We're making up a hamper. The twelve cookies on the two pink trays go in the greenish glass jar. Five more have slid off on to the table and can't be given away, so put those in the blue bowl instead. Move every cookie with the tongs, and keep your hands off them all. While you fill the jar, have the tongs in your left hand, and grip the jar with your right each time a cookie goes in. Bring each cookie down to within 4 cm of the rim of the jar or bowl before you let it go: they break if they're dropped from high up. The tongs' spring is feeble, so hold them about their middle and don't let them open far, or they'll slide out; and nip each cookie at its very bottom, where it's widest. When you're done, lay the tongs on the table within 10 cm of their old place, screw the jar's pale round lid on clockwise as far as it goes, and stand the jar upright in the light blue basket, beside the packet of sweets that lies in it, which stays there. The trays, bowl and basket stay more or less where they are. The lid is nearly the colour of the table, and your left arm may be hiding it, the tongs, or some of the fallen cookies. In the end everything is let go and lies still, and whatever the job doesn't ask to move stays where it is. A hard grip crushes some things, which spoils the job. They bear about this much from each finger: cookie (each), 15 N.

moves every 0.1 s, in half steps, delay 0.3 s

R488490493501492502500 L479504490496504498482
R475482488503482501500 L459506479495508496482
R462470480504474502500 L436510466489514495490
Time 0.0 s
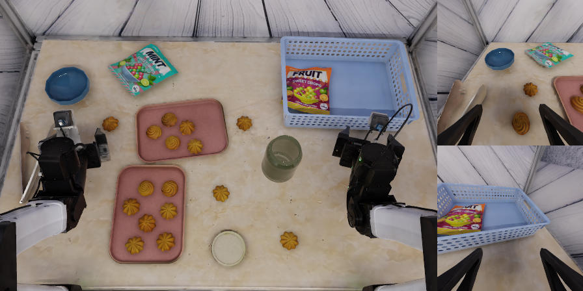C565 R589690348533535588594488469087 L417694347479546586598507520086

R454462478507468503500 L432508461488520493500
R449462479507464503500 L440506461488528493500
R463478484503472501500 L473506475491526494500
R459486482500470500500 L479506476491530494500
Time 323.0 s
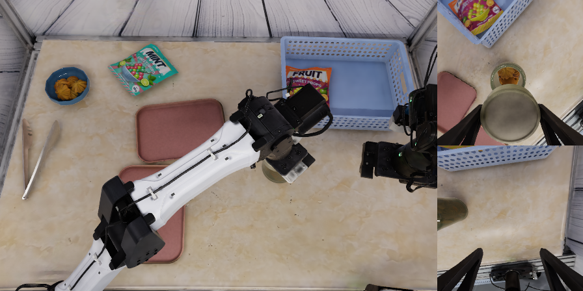C565 R586674317503599515598500481086 L535676328525593526569502428079

L488576496485500520500
L489562498489500515500
L494548502492500510500
L498548504494500509500
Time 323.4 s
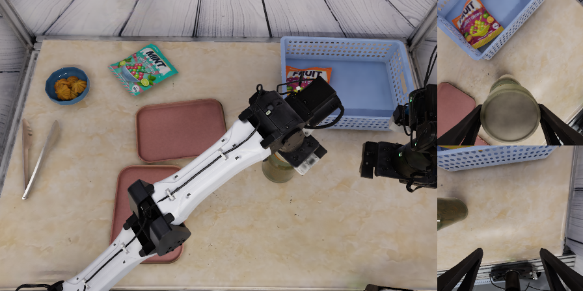C565 R586674317503599515598500481086 L541678331527592527569502427079

L498554504494500509500
L498556504494500509500
L498558504494500509500
L499558506495500506500
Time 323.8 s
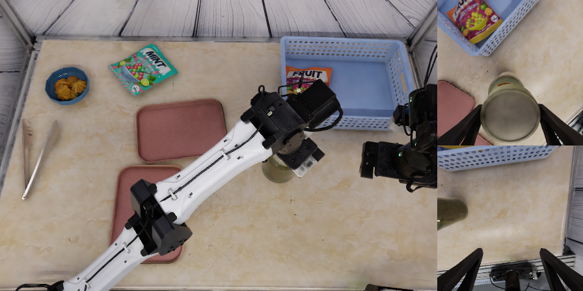C565 R586674317503599515598500481086 L540679331525593526569502427079

L499556506495500506500
L498554504495500506500
L498534501
L501532494492500503500
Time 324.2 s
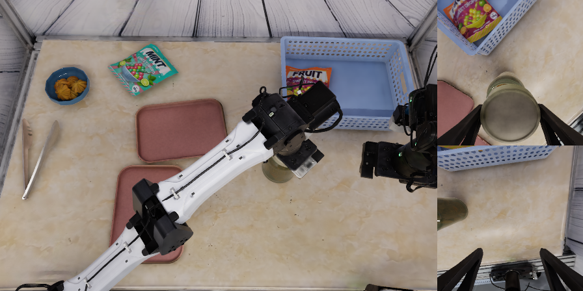C565 R586674317503599515598500481086 L540682331523594525569503427079

L502532492492500503500
L502532492492500503500
L499532491493502505500
L497518492495500503500
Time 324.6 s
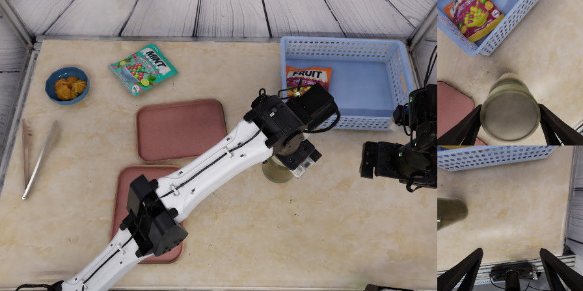C565 R586674317503599515598500481086 L540684333523594527569504428079

L499508498
L497506499
L498506501
L498506501
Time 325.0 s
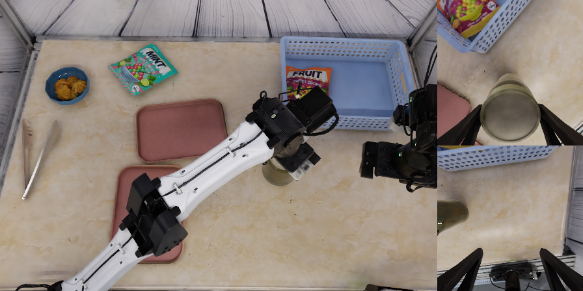C565 R586674317503599515598500481086 L540687332522595524568502427079

L498504501
L498504501
L498504501
L498504501
L498504501
L498504501
L498504501
L498504501498500501514
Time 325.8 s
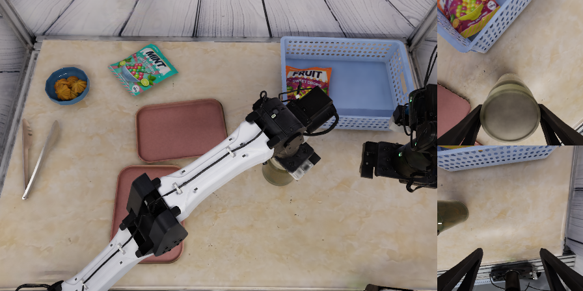C565 R586674317503599515598500481086 L540687332522595524569502427079

L500504500498500501508
L500502500500500500506
L502494499
L503486501
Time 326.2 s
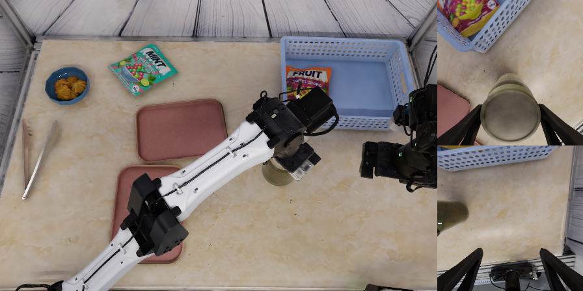C565 R586674317503599515598500481086 L540688332521595523569502427083

L505476504505502494500
L497462495506502491500
L482460484506502491500
L469462473508500490500
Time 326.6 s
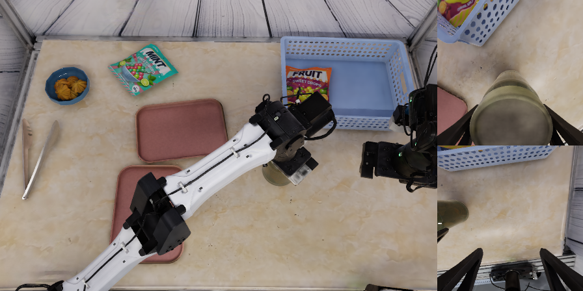C565 R586674317503599515598500481086 L539692331518596520569503427086

L475464474513500484500
L491480487524498471500
L508496497533496463500
R478500510498500501500 L522502507540494456500
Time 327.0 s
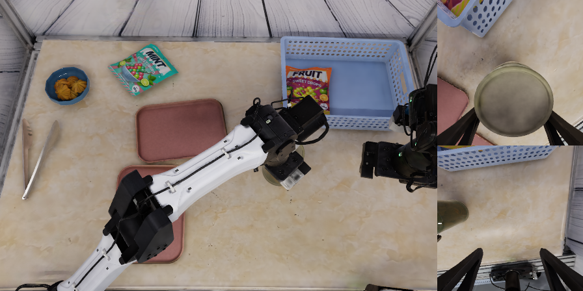C565 R586674317503599515598500481086 L533690327518596520569503428086

R459500521495500503500 L532498519545494450500
R433500533492500503500 L537488526545494450500
R424500542491504501500 L536478528545492452500
R422500541491506501500 L538470530543492453500
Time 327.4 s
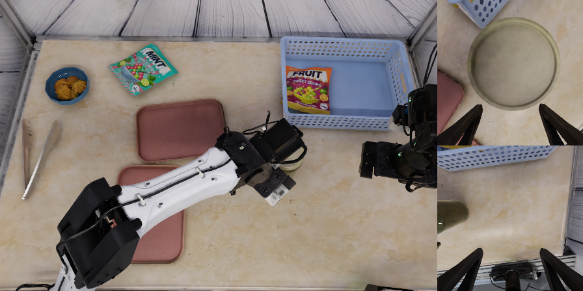C565 R584674317502599515598501481086 L527694321527592529570502428086

R424498537490510500500 L533470523541494457500
R428498537490510500500 L526472521538494460500
R427498535489510498500 L522472519539492461500
R451500521492510498500 L522466519532494469500
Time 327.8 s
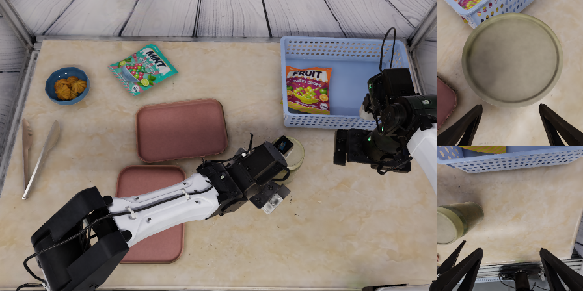C565 R571674324500599511599502484086 L528698321541580543571501430086

R450502519489508498500 L521466517532494469500
R447502522489508498500 L520464515532494466500
R432500532489506498500 L511476512532492466500
R447504522490504500500 L510478510525494473500
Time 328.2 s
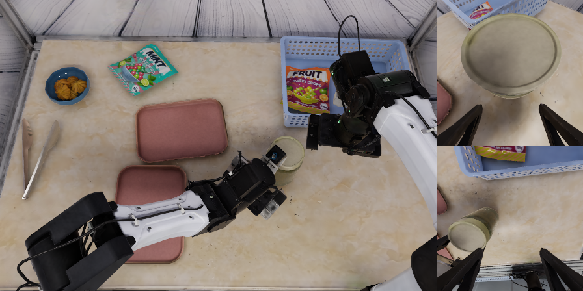C565 R560674331499600508599502483086 L529700322550569553573501431086

R456506513489506498500 L512476511527494472500
R463504506487506499500 L512482511528494474500
R459502511489504498500 L506498505526494478500
R460504508490502500500 L505508504522494483500
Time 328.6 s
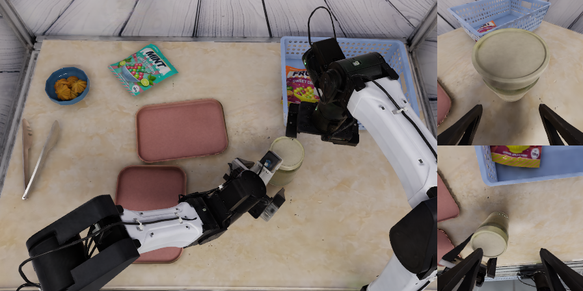C565 R550674336499600505598502482086 L530699322556556561574499433086

R468506503490504500500 L503506505519496485500
R481506496490504500500 L502498506517496489500
R483506497492504498500 L501500504517496489500
R483506497492502498500 L499504503518496490500
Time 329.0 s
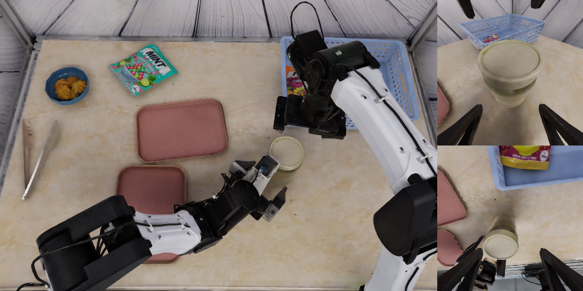C565 R544674340499600503598502481086 L531699322560545567575498434086

R480506499492500498500 L497514499519496489500
R478508500492500498500 L494516499519496489500
R482508498492502498500 L494510499518496490500
R487508495492502498500 L497504499518496488500
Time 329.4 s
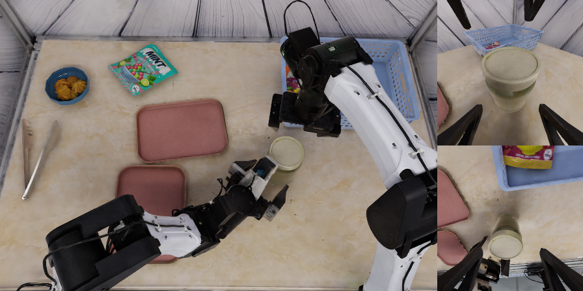C565 R542674341499600502598501480086 L532699323562537570576497435086

R493508493492502498500 L497500499518496488500
R495506493494500499500 L497504499515498490500
R495506493 L494504499511498495500
R495508493 L496500501508498497500
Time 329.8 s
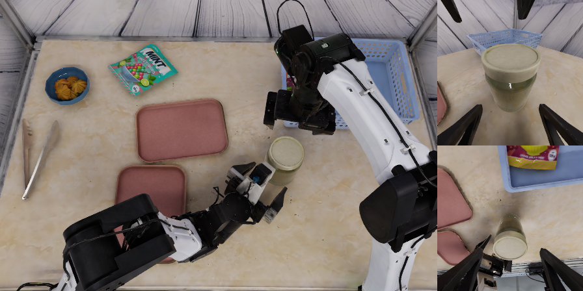C565 R540674342499600501598501480086 L531701323563529572576497435086

R495508493 L496502501507498500500
R497506495 L494508499
R499504498 L494512499
L496512498
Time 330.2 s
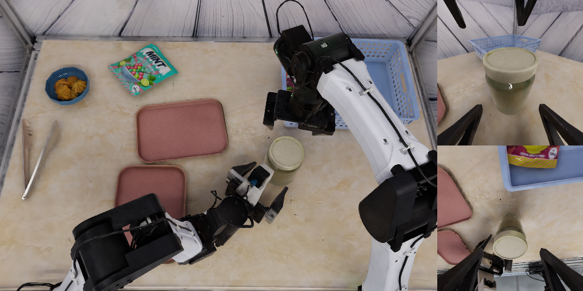C565 R540674341499600500598501480086 L532700323563524573576497435086

L497506499
hold
hold
hold
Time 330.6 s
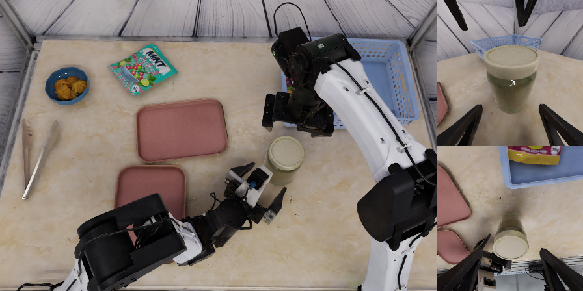C565 R539675341499600498598500480086 L531701323563523574577499436086

hold
L515506507
L528510512
L536510524
L538504527
L525500522
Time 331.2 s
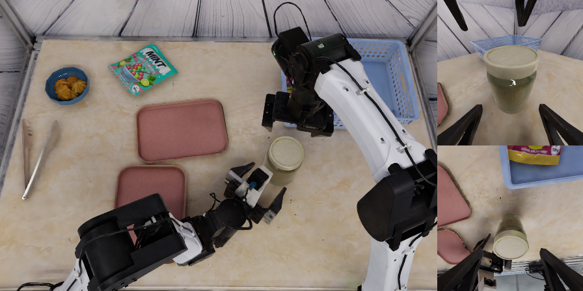C565 R539675341499600498598500480086 L531701323563523574577499436086

L521502520
L518506519
L521508520
L516508520
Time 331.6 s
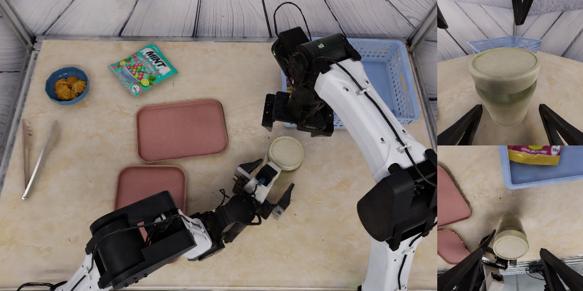C565 R539675341499600498598500480086 L536702326563522575577499436086

L515506521
L515506521
L516506523
L516506520
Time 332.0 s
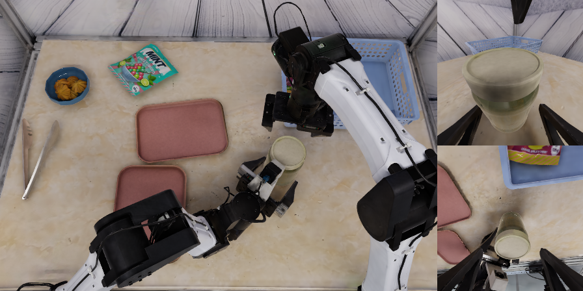C565 R539675341499600498598500480086 L538702327562522575577499436086

L513504515
L510504510
L507504510
L507504510
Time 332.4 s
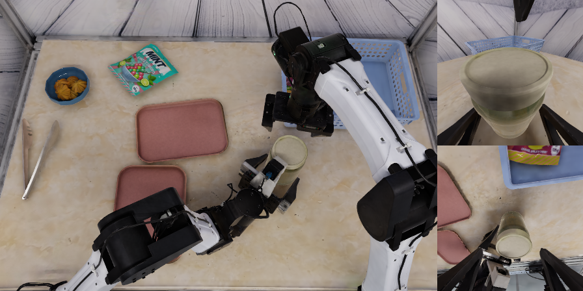C565 R539675341499600498598500480086 L540703329562522576578499437086

L508504509
L506504508
L502502503498502501491
L501502502498500501491
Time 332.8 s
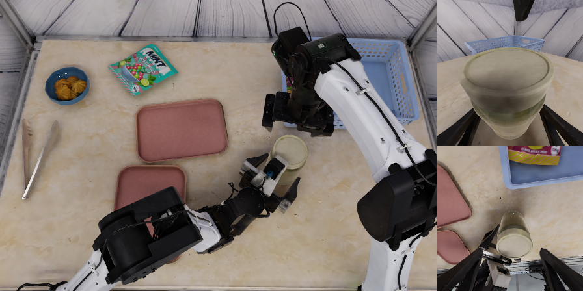C565 R539675341499600498598500480086 L540703330562522575577499437086

L502502499497500499482
L502502499497500499482
L501502497498500501491
L501502497498500501491
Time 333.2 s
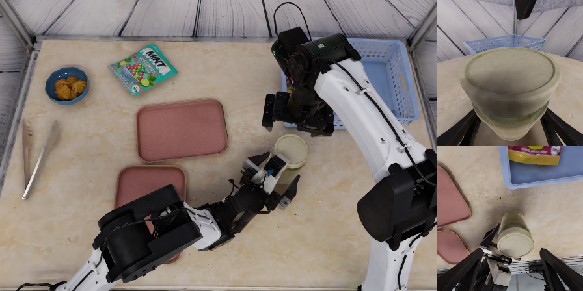C565 R539675341499600498598500480086 L540703331562523575577499436082

L501502497498500501491
hold
hold
hold
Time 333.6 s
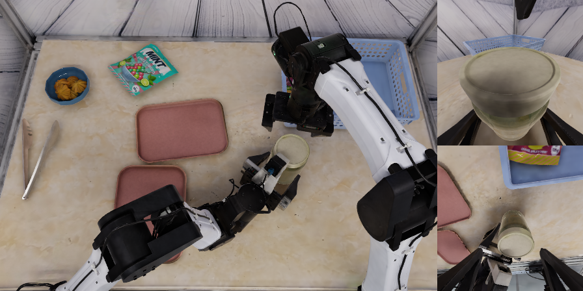C565 R539675341499600498598500480086 L541703331562523575577499436082

R504518499500496500500
R509538499500492500500
R513558494497488499500
R512556492500486500500
R511536498507486503500
R508514494511490505500
R502496489511492505500
R501484484511494505500
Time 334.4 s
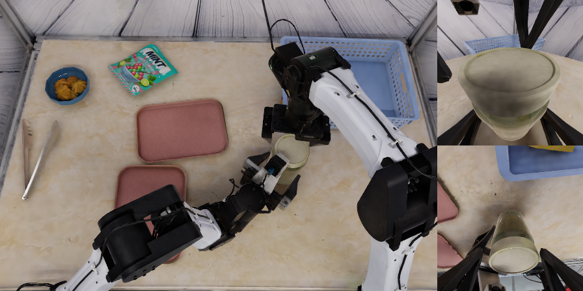C565 R540685339502600493599497484086 L541703331562523575577499436082

R500484486509496506500
R499488481507496503500
R500488478505496504500
R500488478
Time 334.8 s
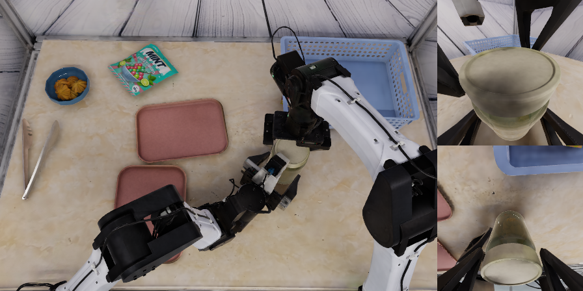C565 R541688337501600495599498487086 L541703331562523575577499436082

R496486476
R495486482
R497486485
R497488488
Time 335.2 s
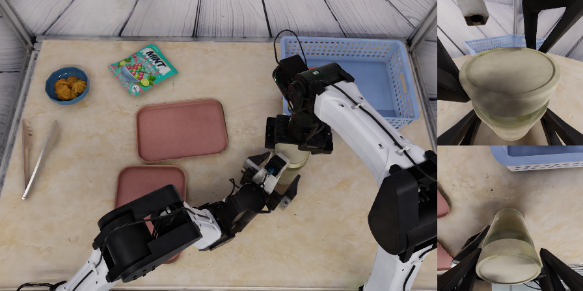C565 R542688335501600496599499487086 L541703331562523575577499436082

R498488489
R498488489
R498488489
R498488489
R498492494
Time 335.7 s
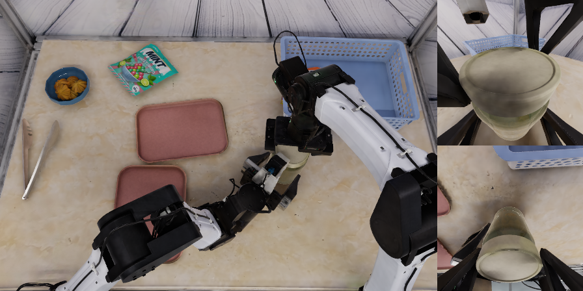C565 R542688334500600496599499488086 L541703331562524575577499436082

hold
hold
R500504500
R500504500
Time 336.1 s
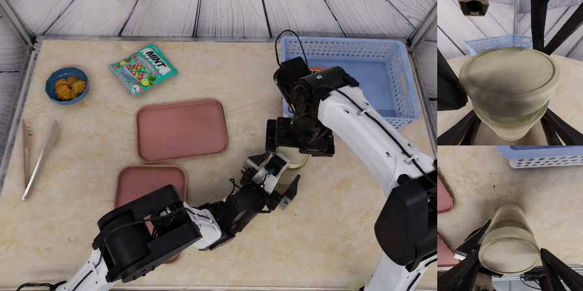C565 R541686333499600498599500488086 L541703331562524575577499436082

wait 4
R498502501499496498500
R499502503499492498500
R498502504499488498500
R499502506499486498500
R497500507499486498500
R497500507500486500500
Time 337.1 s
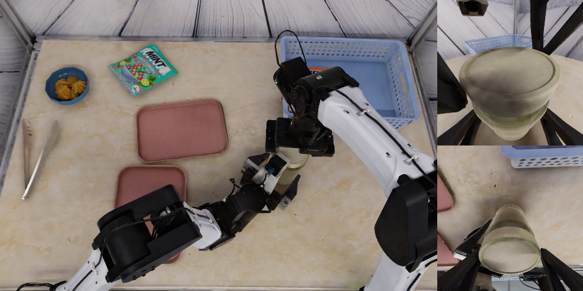C565 R541686333499600498600501490086 L541703331562524575577499436082

R497500509500490500500
R497502507499494498500
R499502506
R499502506
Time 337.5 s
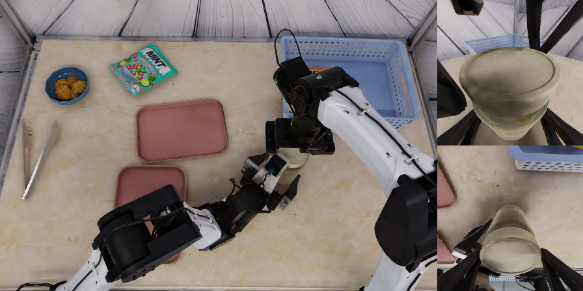C565 R541686333499600498600501496086 L541703331562524575577499436082

R499502506499498498495
R499502503499500498495
R500504500499500498493
R502504499499500498493
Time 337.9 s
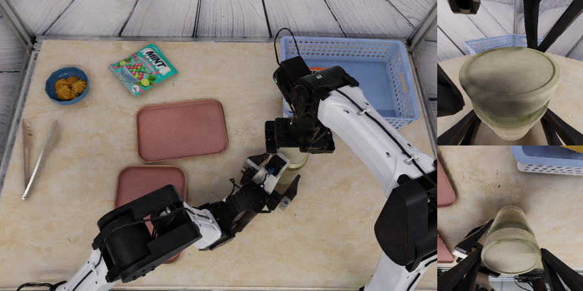C565 R541685334499600499600501498085 L541703331562524575577499436082

R500502500499500498493
R501502502499500498495
R501502502499500498495
R500506500500500500507
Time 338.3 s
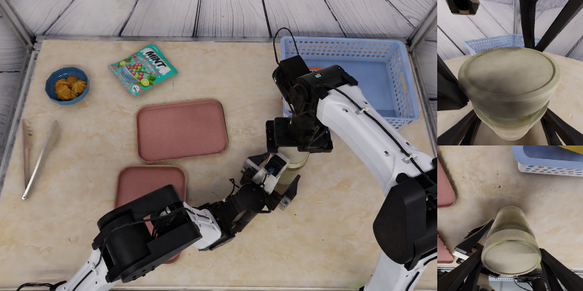C565 R541686334499600498600501499080 L541703331562524575577499436082

R501508502
R501508502500516500500
R502508499500530500500
R502508499500556500500
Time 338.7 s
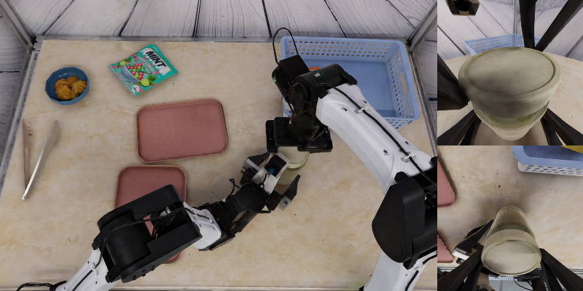C565 R541686334499600498600501499079 L541703331562524575577499436082

R502508499500578500500
R502508499500594500500
R502508499500602500500
R502508499500606500500
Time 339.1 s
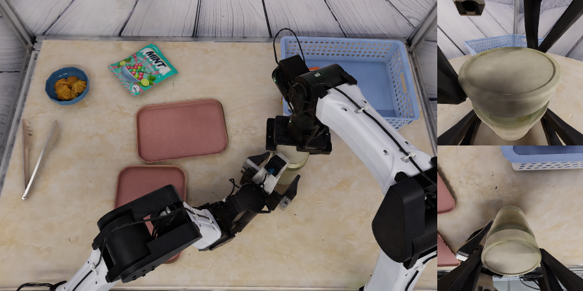C565 R541686334499600498599500485079 L541703331562524575577499436082

R501508497500608500500
R501508497500610500500
R502508499500610500500
R500508500500596500500
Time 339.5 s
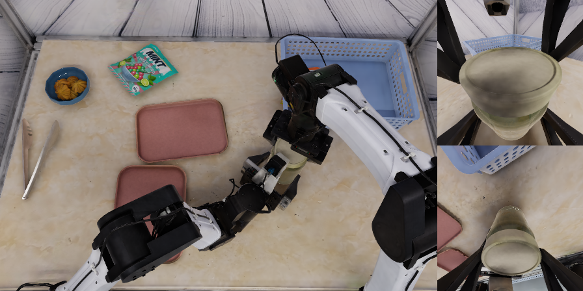C565 R541686335499600498583500444079 L541703331562524575577499436082

R500508500500582500500
R500508500500556500500
R500508500500536500500
R500508500500522500500
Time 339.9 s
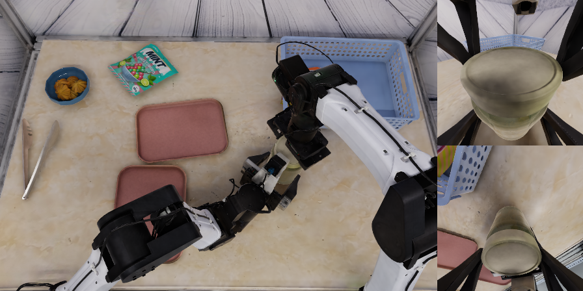C565 R542686335499600498548499412079 L541703331562524575577499436082

R500508500500516500500
R500508500500510500500
R500508500
R500508500
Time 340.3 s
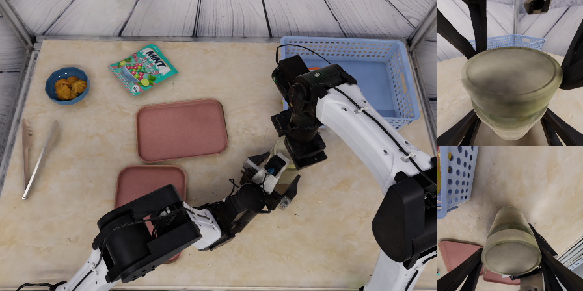C565 R542686335499600498533499406079 L541703331562524575577499436082

R500508500
R500508500
R500508500
R500506500
